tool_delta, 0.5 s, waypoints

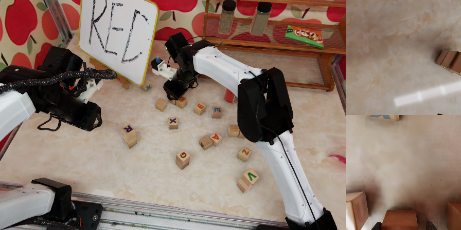R 0 660 552, -27 94 21, 61 0 79, 40. L -228 548 367, 12 94 31, 93 1 -37, 46. Camera 695, 0 82 57, 100 0 0

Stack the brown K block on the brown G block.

R497497510500498500497 L500500500500500500499
